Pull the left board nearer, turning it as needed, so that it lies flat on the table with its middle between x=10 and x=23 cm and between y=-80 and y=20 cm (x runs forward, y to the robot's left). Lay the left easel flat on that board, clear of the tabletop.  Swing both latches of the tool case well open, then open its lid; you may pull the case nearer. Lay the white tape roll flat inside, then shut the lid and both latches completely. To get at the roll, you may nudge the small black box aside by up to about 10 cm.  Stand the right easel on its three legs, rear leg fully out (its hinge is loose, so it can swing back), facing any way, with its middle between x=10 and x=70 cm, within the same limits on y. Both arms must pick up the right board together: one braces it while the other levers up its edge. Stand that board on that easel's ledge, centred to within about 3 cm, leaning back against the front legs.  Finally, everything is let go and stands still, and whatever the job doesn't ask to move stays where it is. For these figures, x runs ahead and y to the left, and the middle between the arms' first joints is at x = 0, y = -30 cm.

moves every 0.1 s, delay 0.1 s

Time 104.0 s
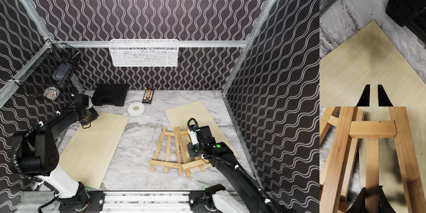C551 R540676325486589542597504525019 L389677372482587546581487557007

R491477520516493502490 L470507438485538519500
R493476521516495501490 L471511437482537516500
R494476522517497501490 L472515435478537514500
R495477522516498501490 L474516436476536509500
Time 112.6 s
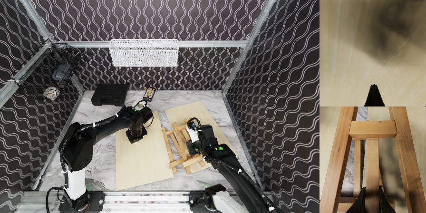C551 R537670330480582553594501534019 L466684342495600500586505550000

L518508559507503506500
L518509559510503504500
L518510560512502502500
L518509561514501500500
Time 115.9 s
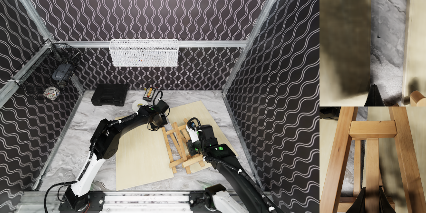C551 R537670330480582553594501534019 L501693370526593527592468522000

L508510503501503497500
L500512500
L494514498
L488511499498500499500
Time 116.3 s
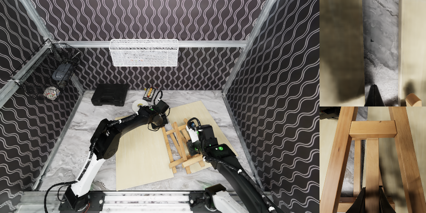C551 R537670330480582553594501534019 L502695371528592529591465521000

L486504503499498498500
L482504505499496499500
L479504505498495500500
L475505506498494500500
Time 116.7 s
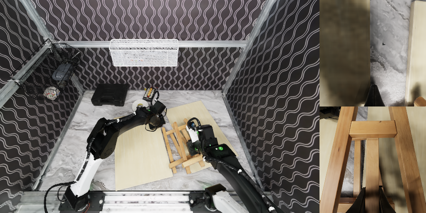C551 R537670330480582553594501534019 L498695372529591529590464523000

L473505506498493500500
L470506505497492500500
L469506506497491500500
L467507505497490500500
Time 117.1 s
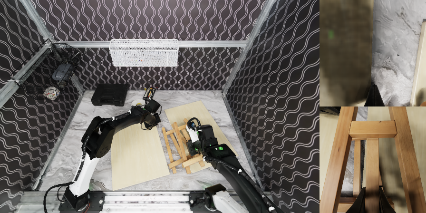C551 R537670330480582553594501534019 L490695374528591531588463529000

L465507504497489500500
L461507504497487499500
L458507504496486499500
L456508503496486500500
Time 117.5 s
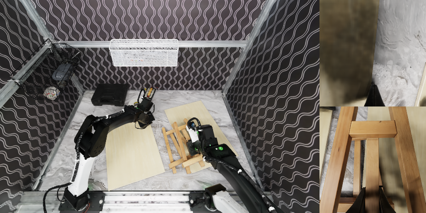C551 R537670330480582553594501534019 L480694377527590533584461538000

L455509501496486500500
L455511499496486500500
L454512497495486500500
L455512497496485500500
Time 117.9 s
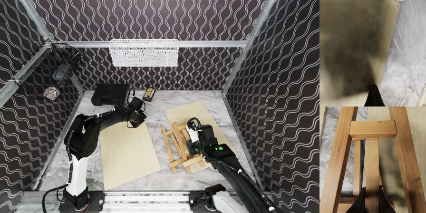C551 R537670330480582553594501534019 L467693379524590536577460550000

L455512497496485500500
L455512495496486500500
L455512495496486500500
L455512493496486500500
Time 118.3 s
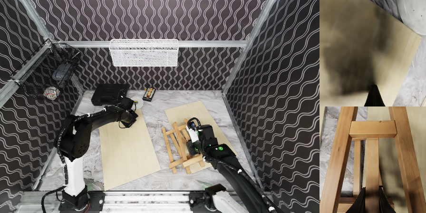C551 R537670330480582553594501534019 L453693379521590538568459561000

L456512492496486500500
L457512490496486500500
L457512489497486500500
L457512487497486500500
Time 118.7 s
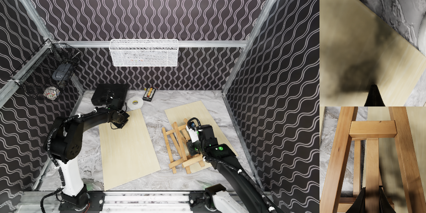C551 R537670330480582553594501534019 L440693378517590540558459570000

L456512486496486500500
L457512485496486500500
L457512484496486500500
L458512482496486500500
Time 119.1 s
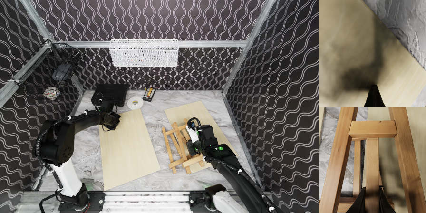C551 R537670330480582553594501534019 L426693375512590542547458578000

L458512481496486500500
L459512480496486500500
L460511480496487500500
L461511478496487500500
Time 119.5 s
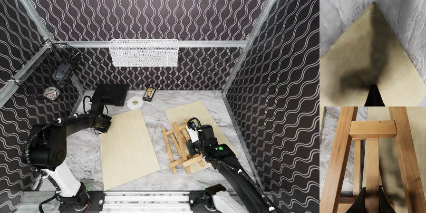C551 R537670330480582553594501534019 L413693372507590543535457584000

L461511477496487500500
L463511476496487500500
L465511476496487500500
L469511477496488500500
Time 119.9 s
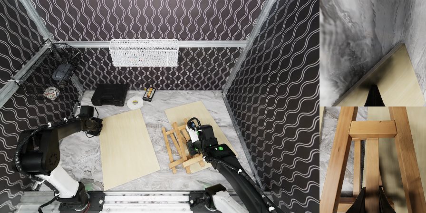C551 R537670330480582553594501534019 L400693366502590543522457588000

L471511477496489500500
L474511478496490500500
L476509480497491500500
L480505485499492500500
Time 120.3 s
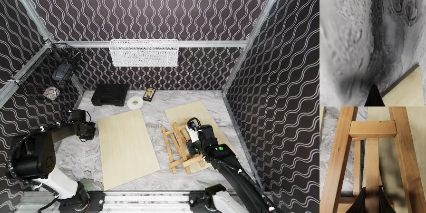C551 R537670330480582553594501534019 L390695360497591541511460591000

L482503487499493500500
L484504488499494499500
L484503488500494499500
L490504491499496499500
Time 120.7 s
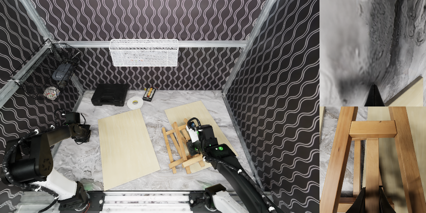C551 R537670330480582553594501534019 L384695355494591540504460592000

L497503495
L501493502
L502483504
L502474507
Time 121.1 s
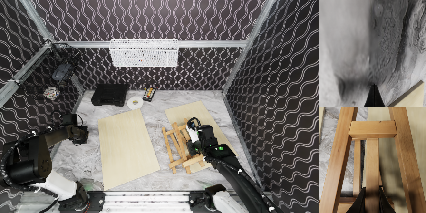C551 R537670330480582553594501534019 L382695353493592539501461592000

L502467510
L508470529500500500534
L514475547498500500534
L519480562497499501523
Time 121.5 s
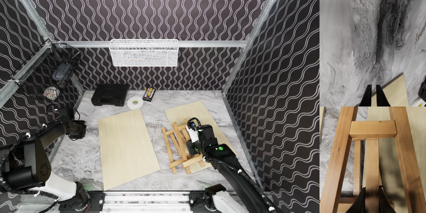C551 R537670330480582553594501534019 L382683360491590542501458591021

L521489565495499501500
L520496560493497501500
L520498559492497501500
L524503558493496502500
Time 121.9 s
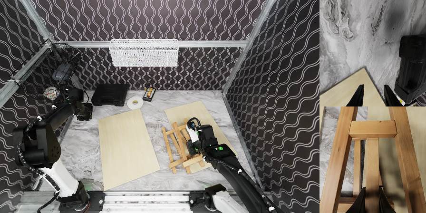C551 R537670330480582553594501534019 L388674384490589544504456590033

L529508557492497503500
L536521551491496503500
L541531547490496504500
L529534524490496503500
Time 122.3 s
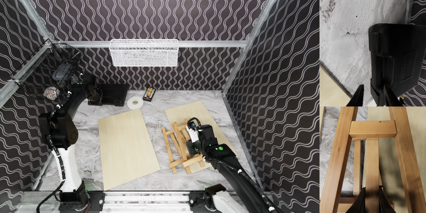C551 R537670330480582553594501534019 L398670407487588545504455589033

L514532503490497502500
L501525489490497502500
L494517493494497502500
L495515497496498501500
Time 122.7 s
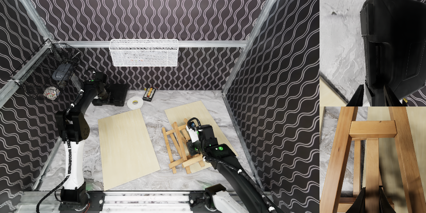C551 R537670330480582553594501534019 L405675411486590540504460592033

L497514499497498501500
L498514500497499501500
L500513500497499500500
L500510500
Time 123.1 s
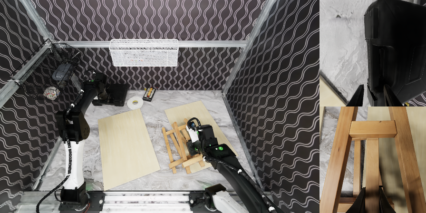C551 R537670330480582553594501534019 L404677410484591538503462592033

L501503500
L501498501
L501497501
L501498501
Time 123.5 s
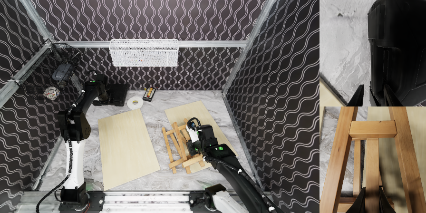C551 R537670330480582553594501534019 L404679410484592536502464593033

L501498501
L501498501
L501498501
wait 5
L524497491498512503467
L548494482495523506467
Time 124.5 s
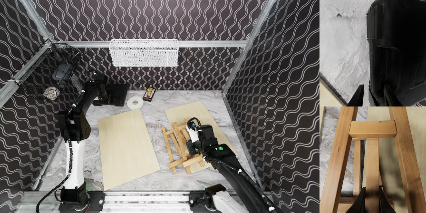C551 R537670330480582553594501534019 L404679410484592537503463593023

L567491473493533508486
L581480470494539509500
L580477469495541509500
L573481469495540509500
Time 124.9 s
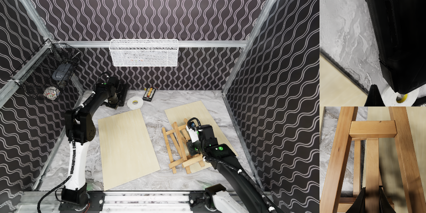C551 R537670330480582553594501534019 L425681403488594533532472590000

L568495468493539510500
L566506466491539510500
L565515467491539510500
L567523469491539510500
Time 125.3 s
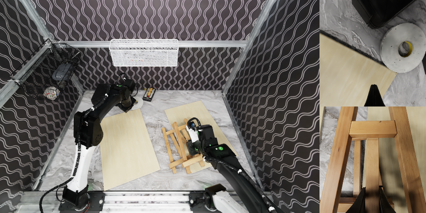C551 R537670330480582553594501534019 L448679394493595531566481572000

L567533471491538510500
L566540470490538510500
L542530477492527508500
L520516486494516505500
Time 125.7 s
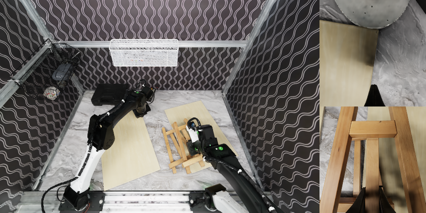C551 R537670330480582553594501534019 L470687386496596527590492543000

L503504493497508503500
L495499500499503501500
L495502499498502501500
L497502498
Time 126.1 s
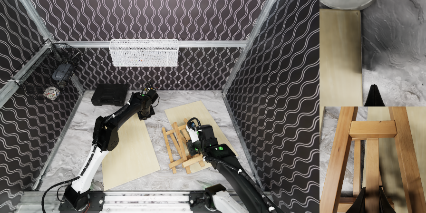C551 R537670330480582553594501534019 L474689384496597525593495535000

L498502497
L500502498
hold
hold
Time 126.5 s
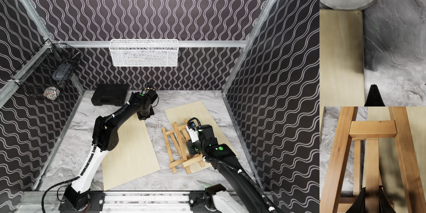C551 R537670330480582553594501534019 L473690383496597524594496534000

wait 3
L498509501
L497517502
L497520502
L499517502
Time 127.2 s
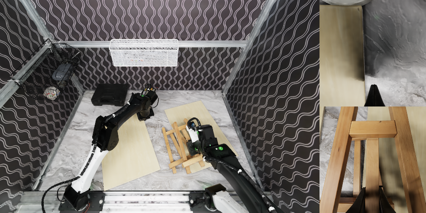C551 R537670330480582553594501534019 L473693382495597522594497534000

L502508504
L502504504
L497502502
L492502499
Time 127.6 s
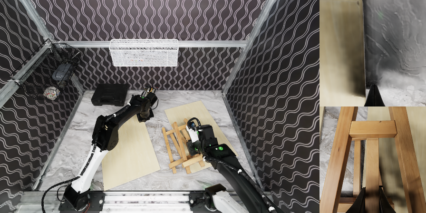C551 R537670330480582553594501534019 L472696383495597522594497534000

L485502499501499500500
L479502502501497501500
L472502505500494501500
L466502506500492502500
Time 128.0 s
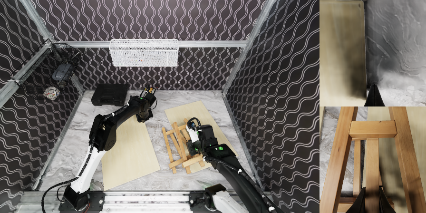C551 R537670330480582553594501534019 L471696383498597524594493534000

L460502507500491502500
L455502506499489503500
L449502506499487504500
L445502505499486504500
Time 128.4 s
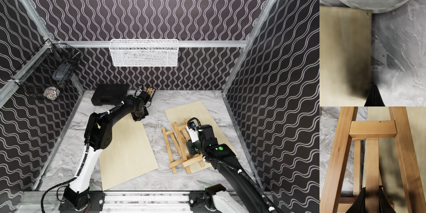C551 R537670330480582553594501534019 L463696386499597525591491540000

L443502503499486504500
L442502502499485505500
L443502501499485505500
L443502500499485505500
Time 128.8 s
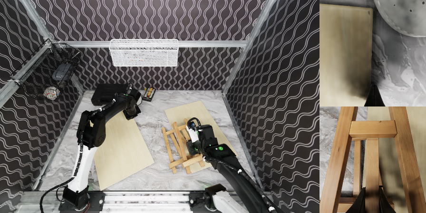C551 R537670330480582553594501534019 L450696390497597524586490551000

L444502498498485505500
L443502497498485505500
L441502495498485505500
L440502493498485505500
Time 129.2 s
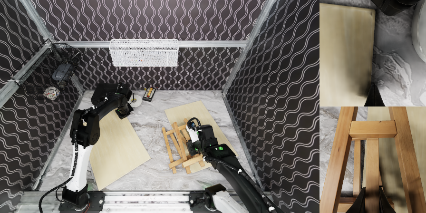C551 R537670330480582553594501534019 L437696392495597524579489560000

L442502492497485505500
L444502491497486505500
L447502490497486505500
L448502488497487505500
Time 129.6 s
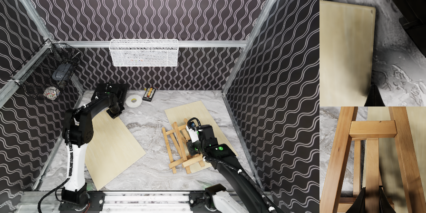C551 R537670330480582553594501534019 L422696393492597523571489570000

L452502488497488505500
L455502487497489505500
L460502487497490505500
L464502486497491505500
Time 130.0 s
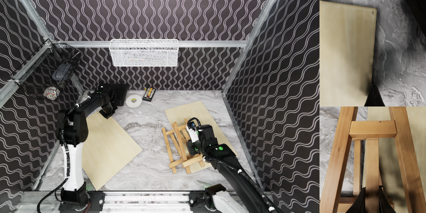C551 R537670330480582553594501534019 L411696393490597522564489576000

L473502487497493505500
L480502487497495505500
L486492489497496505500
L490482491496496505500
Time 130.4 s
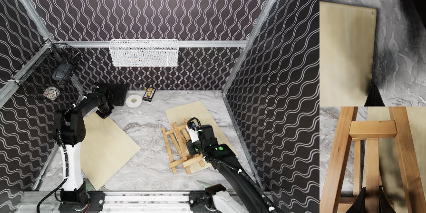C551 R537670330480582553594501534019 L406696392489597522561489579000

L491472492496496505500
L493464495497497504500
L479467509505496510500
L464471520510496517500
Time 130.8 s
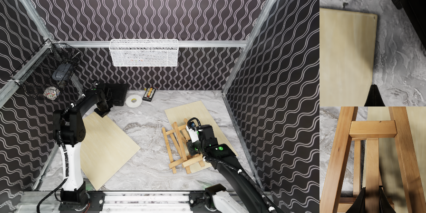C551 R537670330480582553594501534019 L405689392487597519560493579000

L454493527514496521500
L450509534517496523500
L464512527514498518500
L479509518509499512500
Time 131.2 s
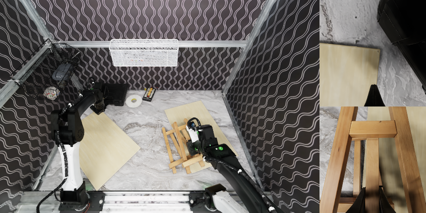C551 R537670330480582553594501534019 L394689398471592528559494581000

L490500513507499508500
L494496509505499505500
L495498505503499504500
L497499503502500504500
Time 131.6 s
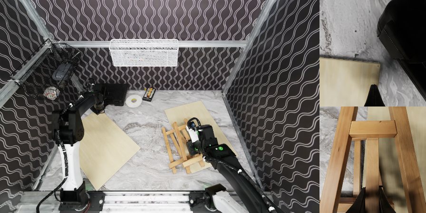C551 R537670330480582553594501534019 L391690401466588532559493581000

L497500502502500503500
hold
hold
L501497501
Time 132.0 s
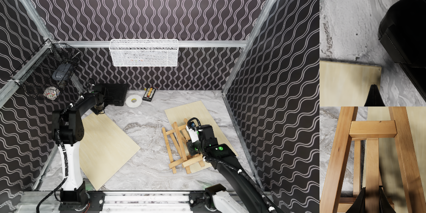C551 R537670330480582553594501534019 L390691401464587533559494581000

L501497501
L501497500
L500498500
L501498500
L501498500
L501498500
L499496475499501498500
L498494450497502496500
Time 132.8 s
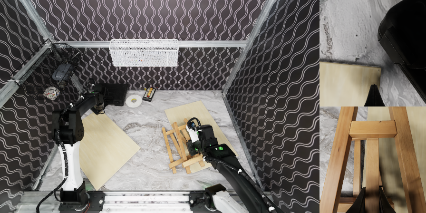C551 R537670330480582553594501534019 L389691401463587533559494581000

L499489431497503495500
L498480432499503493500
L497482436501503492500
L498485438502504492500
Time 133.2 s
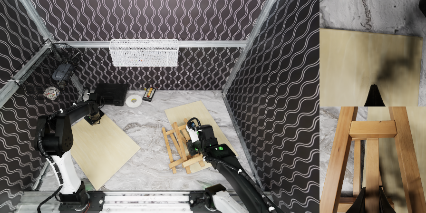C551 R537670330480582553594501534019 L388690377466590527560498580000

L500490436501504492500
L501492436500505491500
L501495436500505491500
L501497434499505491500
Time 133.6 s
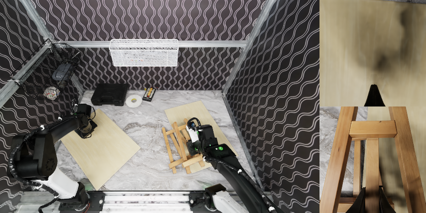C551 R537670330480582553594501534019 L386687353472593526561496579000

L502501432499505491500
L503503431498506491500
L504507428496506491500
L504508427495507491500
